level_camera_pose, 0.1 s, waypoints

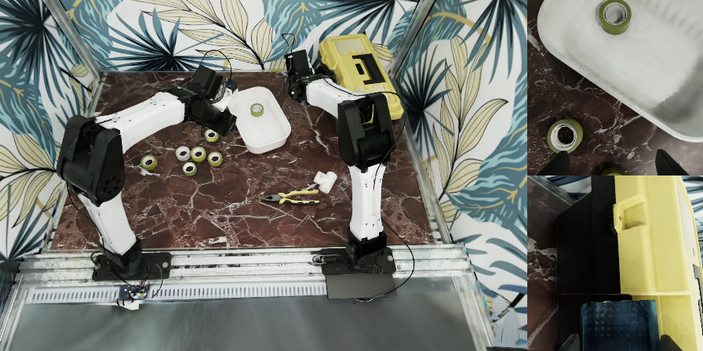R 210 700 724, 58 47 66, 59 -80 5, 54. L -112 722 571, 28 86 43, 84 0 -55, 63. Camera 842, 1 88 47, 100 -1 0
R552675431558547566559420505054 L472681393528586543584500445063

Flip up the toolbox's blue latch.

R551675430550558565569428511048 L464681388529584546584500446064
